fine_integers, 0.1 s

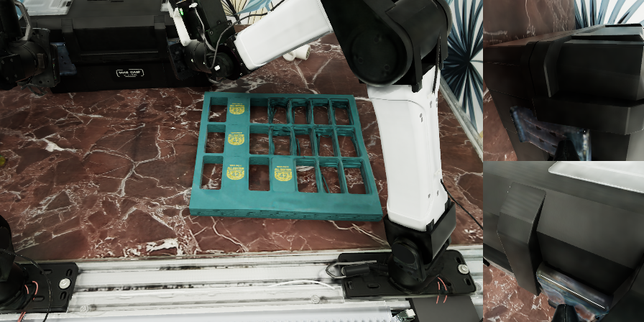R 443 56 116, 75 44 -49, 50 -86 0, 0. L 434 317 130, 87 5 -49, 49 -8 87, 0. Camera -201 -38 563, 62 -3 -78, -4 -100 1
44329,5618,11603,-24209,-6493,-14115,0,43406,31729,13011,16354,15526,10103,0

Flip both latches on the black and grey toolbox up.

45014,5792,12567,-24043,-6463,-14372,0,43690,31635,12807,16463,15366,10001,0
